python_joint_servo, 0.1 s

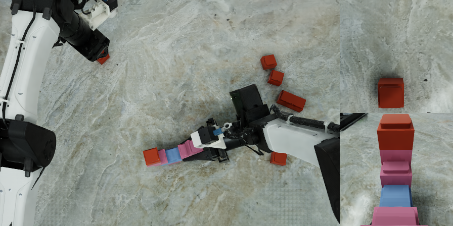R joints 19 119 54 -7 -71 -71, 272 -41 36, -22 93 -30, 97 22 -2, 31. L joints -11 158 163 -81 8 31, 544 176 70, 19 -17 -97, -68 -73 0, 60. Camera 152 2 742, 29 -1 -96, -4 -100 0
right.servo_j([0.340, 2.078, 0.940, -0.120, -1.240, -1.234])
right.gripper.move(0.031)
left.servo_j([-0.185, 2.755, 2.850, -1.422, 0.138, 0.540])
left.gripper.move(0.060)

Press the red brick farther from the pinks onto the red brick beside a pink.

right.gripper.move(0.000)
left.servo_j([-0.187, 2.771, 2.847, -1.431, 0.135, 0.538])
